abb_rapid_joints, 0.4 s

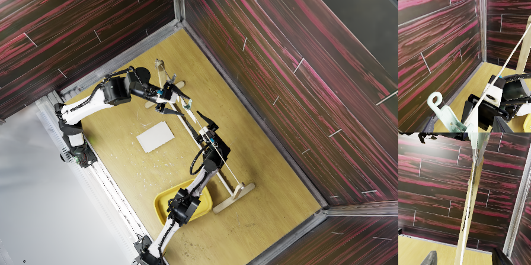R joints 21 146 118 86 -69 44, 465 41 311, -13 94 30, 98 7 19, 49. L joints -17 104 126 -38 36 18, 440 64 459, 58 -78 -23, -82 -56 -14, 55. Camera 261 -276 1675, 13 19 -97, 82 -58 0
T_ROB_R: MoveAbsJ [20.8,146.1,117.8,85.7,-68.6,44.2], vmax, fine, tool0;
T_ROB_R: g_MoveTo 49.4;
T_ROB_L: MoveAbsJ [-17.2,104.3,126.0,-37.5,35.5,17.8], vmax, fine, tool0;
T_ROB_L: g_MoveTo 54.6;

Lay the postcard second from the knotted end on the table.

T_ROB_R: MoveAbsJ [21.6,148.6,122.2,83.9,-65.9,45.5], vmax, fine, tool0;
T_ROB_R: g_MoveTo 14.4;
T_ROB_L: MoveAbsJ [-17.7,106.6,127.9,-36.7,35.0,16.9], vmax, fine, tool0;
T_ROB_L: g_MoveTo 55.0;
